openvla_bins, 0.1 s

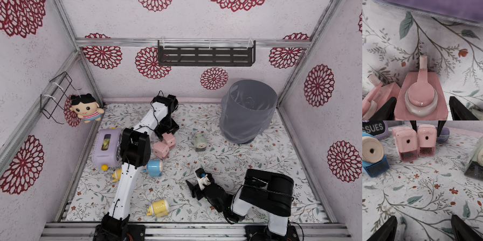R 63 272 883, -53 -35 77, 82 -45 36, 73. L -76 82 998, 0 64 77, 82 -43 36, 68. Camera 879, 0 -65 -76

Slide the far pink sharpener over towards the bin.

128 128 128 128 128 128 206 127 131 130 127 128 128 190
